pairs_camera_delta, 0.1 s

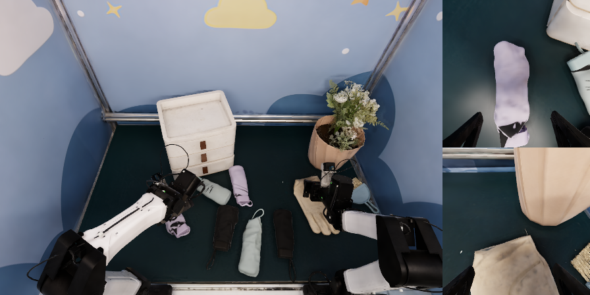R 374 137 937, 3 -31 95, 100 4 -2, 91. L -173 206 835, -24 26 94, 83 -44 34, 80. Camera 885, 1 -64 -77

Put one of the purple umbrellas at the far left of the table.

L: position x=+0 y=+12 z=-7 rotation rx=-3.9 ry=-2.1 rz=-2.0 grip=-1
